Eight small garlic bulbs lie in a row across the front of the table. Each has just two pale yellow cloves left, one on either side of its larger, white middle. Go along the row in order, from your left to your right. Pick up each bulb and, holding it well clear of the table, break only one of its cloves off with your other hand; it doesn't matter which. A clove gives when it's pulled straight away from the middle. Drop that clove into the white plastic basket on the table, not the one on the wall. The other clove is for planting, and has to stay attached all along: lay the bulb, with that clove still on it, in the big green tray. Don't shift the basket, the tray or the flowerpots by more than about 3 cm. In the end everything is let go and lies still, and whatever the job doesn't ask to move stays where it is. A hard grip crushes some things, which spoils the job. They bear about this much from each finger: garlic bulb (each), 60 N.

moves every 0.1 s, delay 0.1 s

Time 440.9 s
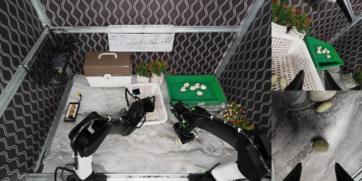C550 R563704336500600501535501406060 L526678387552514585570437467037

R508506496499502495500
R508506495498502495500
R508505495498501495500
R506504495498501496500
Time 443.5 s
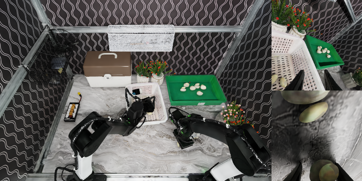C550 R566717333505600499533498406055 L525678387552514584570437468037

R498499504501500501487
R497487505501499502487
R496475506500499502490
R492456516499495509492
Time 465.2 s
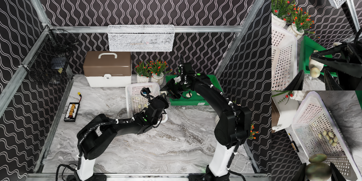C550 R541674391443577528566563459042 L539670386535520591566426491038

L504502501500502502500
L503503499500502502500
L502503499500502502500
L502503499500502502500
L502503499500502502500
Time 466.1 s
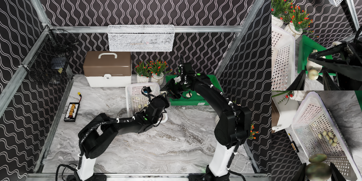C550 R541674391443578528566563459042 L541671387537520591567427489028

L500500500500500500487
L500500500500500500488
L500498499500500500492
L500498499500500500493
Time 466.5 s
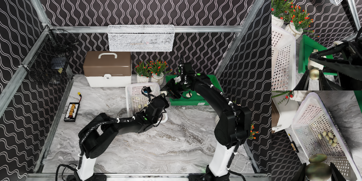C550 R541674391443578528566563459042 L541671387537521591567427489018

L500499499500500500494
L500498499500500500494
L500498499500500500504
L497498493
L494497488
L483501482497501505500
L471505478495502510500
R516500505502500495500 L465521491489505522500
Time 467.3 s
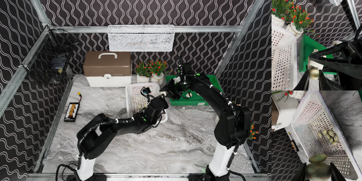C550 R540674390442577526566563459042 L539671385538521590568427489018

R534501512504501490500 L462537507484507532500
R552508521507497480500 L467552519481510539500
R561515527509493471500 L472558521479512542500
R561532535510490461500 L483566514479513540500
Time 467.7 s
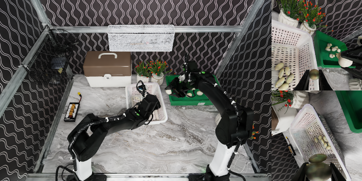C550 R551673395450581532571559461042 L528677388534541585584446493018

R559550539508489455500 L487577506478513538500
R553561541507489453500 L488573497482510529500
R550562544508489454500 L489560494488507518500
R543556545509491463500 L492535494494504509500
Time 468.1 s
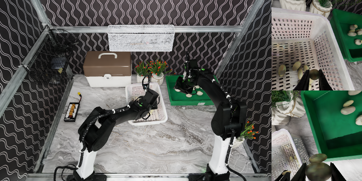C550 R568685407481591538591531472042 L525696392525565572596474490018

R537551545508493471500 L494518496497502504500
R528550538505495482500 L495511498498500503500
R524550532503497489500 L495510498
R517544524502498493500 L494510499
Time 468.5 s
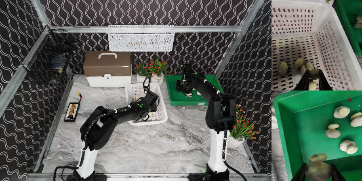C550 R577701418501590543598508480042 L525700392524568570597477488018

R511538519502498496500 L494510499
R504531512501498497500 L495510498
R501530507500498497500 L495509498
R500526502498498498500 L496507498
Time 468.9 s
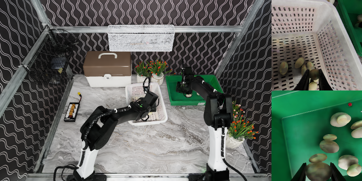C550 R581709424504588546598506481042 L524702391524569569597478488018

R501522500497498498500 L497503499
R501519499497499498500
R501518499497499498500
R501518498497499498500
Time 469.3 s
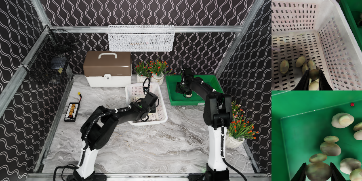C550 R581710424504588547598506481042 L524702391523569568597479489018

R501518498497499498500
R501517498497499498500
R501512497
R500507498
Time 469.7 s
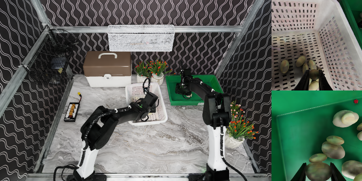C550 R581714424504589545598504482042 L524703391523569568597479489018

hold
R499498501
R499498501
R499498501
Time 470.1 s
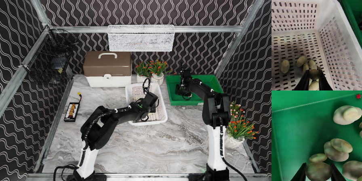C550 R581715424505590544598504482042 L523703391523569568597479489018

R500498501
R500498501
R500498501
R499498501
R500498501
R500498501
R500498501
R500498501
R500498501
R500498501
R500498501
R500498501
R500498501500500500515 L501499500500500499521
R499498501500500500515 L501499500500500499521
R500486499500500500510 L499488499500500500513
R500477496 L498476498
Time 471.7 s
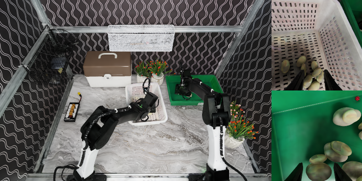C550 R581714424505589545598504482056 L523703391522569568597480489037

R501463486 L494459492
R502449478 L491440488502500498500
R503440469 L489427484504500496500
R503436465 L487427481504500496500
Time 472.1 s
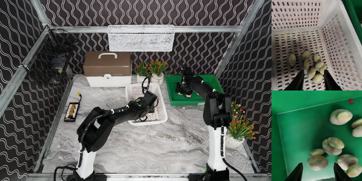C550 R582704421505589544598504482056 L520694387521571567598481489037

R503449466 L488442482503500497500
R502466468 L490458483
R501487475495500500500 L495475488
R500499480495500500500 L498484493
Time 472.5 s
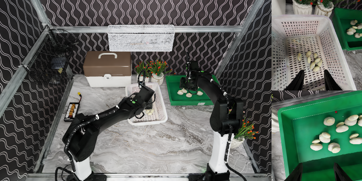C550 R583689416505588548598504482056 L515681383522570568597480489037

R500502484496500500500 L501486497
R500499487 L503485499
R499496489 L504484499502501497500
R499494490 L504483499503501497500
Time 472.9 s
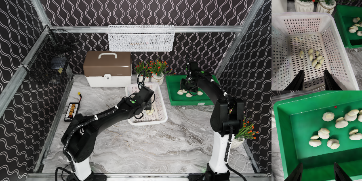C550 R583691414505589545598504482056 L515682382521571567598481490037

R499494492 L504483500503500497500
R499495495 L504485501502500497500
R499498498 L503490501
R499502499 L502498499
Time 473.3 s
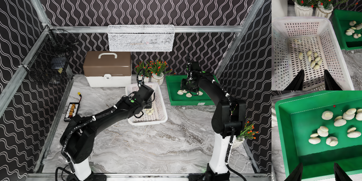C550 R583689412505589545598504482056 L516677383523569569597479490037

R499503499 L500503498
R499503500 L500503498
R499502500 L500503499
L500502499
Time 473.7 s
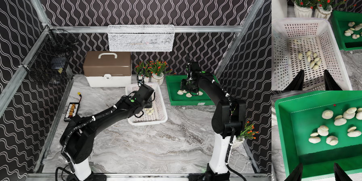C550 R583689412505589545598503482056 L516677382522569569597479490037

L500502500
L500502500
L500502500
L500502500
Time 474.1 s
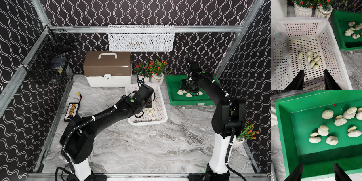C550 R583689411505589545598503482056 L516677382522569569597479490037

hold
L500502500
hold
hold
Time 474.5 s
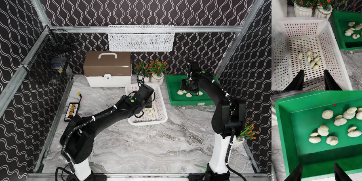C550 R583689411505589545598504482056 L516677382522569569597479490037

hold
L500502500
hold
hold
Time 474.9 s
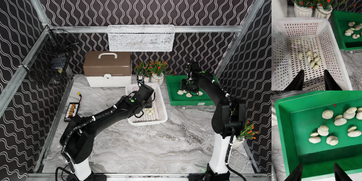C550 R583689411505589545598504482056 L516677382522569569597479490037

done
